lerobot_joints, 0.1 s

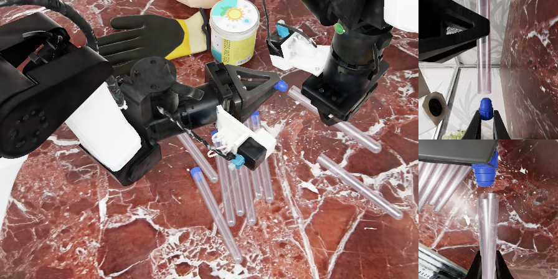R joints 29 97 75 -69 0 -19, 264 -162 121, 0 -1 -100, 74 -67 0, 14. L joints -41 125 45 79 26 91, 324 -79 112, 38 -92 -2, -2 2 -100, 14. Camera -121 11 708, 51 -1 -86, 0 -100 0
{"right_j1.pos": 29.4, "right_j2.pos": 97.1, "right_j3.pos": 75.4, "right_j4.pos": -68.9, "right_j5.pos": 0.2, "right_j6.pos": -19.3, "right_grip.pos": 15, "left_j1.pos": -41.1, "left_j2.pos": 125.4, "left_j3.pos": 44.8, "left_j4.pos": 79.1, "left_j5.pos": 25.9, "left_j6.pos": 90.6, "left_grip.pos": 15}

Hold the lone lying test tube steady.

{"right_j1.pos": 29.4, "right_j2.pos": 97.1, "right_j3.pos": 75.4, "right_j4.pos": -68.9, "right_j5.pos": 0.2, "right_j6.pos": -19.3, "right_grip.pos": 0, "left_j1.pos": -41.8, "left_j2.pos": 125.5, "left_j3.pos": 45.1, "left_j4.pos": 79.2, "left_j5.pos": 25.1, "left_j6.pos": 90.5, "left_grip.pos": 0}
